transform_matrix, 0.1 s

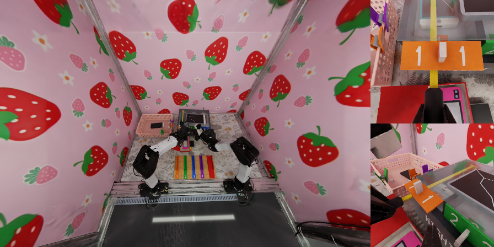R 409 7 147, 68 72 -16, 73 -69 0, 0. L 389 105 125, 69 -2 -72, -7 -100 -3, 20. Camera -119 87 893, 63 -2 -77, -3 -100 0
right matrix: 0.109 0.727 0.678 0.409 0.114 -0.686 0.718 0.007 0.988 -0.001 -0.157 0.147; gripper: 0.000
left matrix: 0.719 -0.069 0.691 0.389 -0.074 -0.997 -0.022 0.105 0.691 -0.035 -0.722 0.125; gripper: 0.020

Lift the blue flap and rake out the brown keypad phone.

right matrix: 0.108 0.722 0.683 0.410 0.113 -0.692 0.713 0.006 0.988 0.000 -0.156 0.147
left matrix: 0.724 -0.068 0.687 0.388 -0.070 -0.997 -0.024 0.105 0.687 -0.031 -0.726 0.122; gripper: 0.000
